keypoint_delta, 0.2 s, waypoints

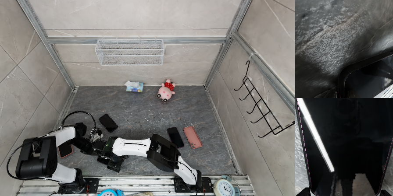R -158 864 231, 0 100 0, 32 0 95, 72. L -295 872 281, 51 84 -17, 81 -54 -24, 13. Camera 888, 0 77 64, 100 0 0

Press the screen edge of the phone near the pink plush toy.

R506527498514501501511500493 L505527500480515512501498508
